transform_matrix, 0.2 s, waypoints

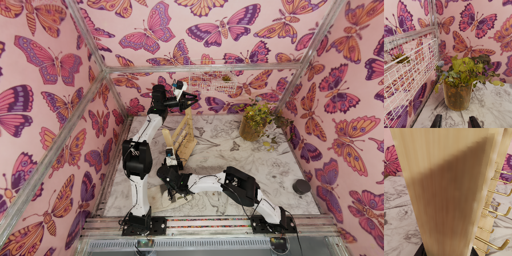R 314 177 158, 98 8 -17, 9 -99 5, 34. L 509 52 371, 19 -98 1, -98 -19 -3, 26. Camera -123 63 904, 64 1 -77, -1 -100 -2
right matrix: 0.161 0.094 0.982 0.314 0.069 -0.994 0.083 0.177 0.984 0.055 -0.167 0.158; gripper: 0.034
left matrix: -0.036 -0.981 0.191 0.509 0.001 -0.191 -0.981 0.052 0.999 -0.035 0.008 0.371; gripper: 0.026

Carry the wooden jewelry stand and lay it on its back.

right matrix: 0.165 0.037 0.986 0.323 0.063 -0.998 0.027 0.172 0.984 0.058 -0.167 0.151; gripper: 0.000
left matrix: 0.060 -0.980 0.190 0.514 -0.029 -0.192 -0.981 0.056 0.998 0.054 -0.040 0.369; gripper: 0.062
